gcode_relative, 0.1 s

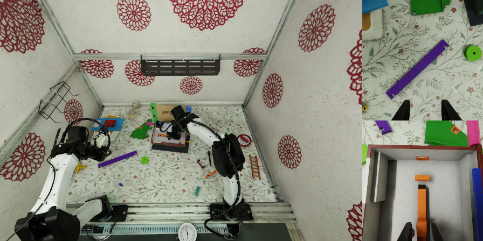R 382 11 138, 21 55 -81, 98 -13 17, 18. L 248 319 181, 46 -17 -87, -35 -94 0, 34. Camera -130 -64 879, 64 0 -77, -1 -100 0

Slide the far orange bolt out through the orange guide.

T1 G91 G1 X0.0 Y0.0 Z0.0 A0.0 B0.0 C0.0 S12.7
T2 G91 G1 X0.0 Y0.0 Z0.0 A0.0 B0.0 C0.0 S34.2
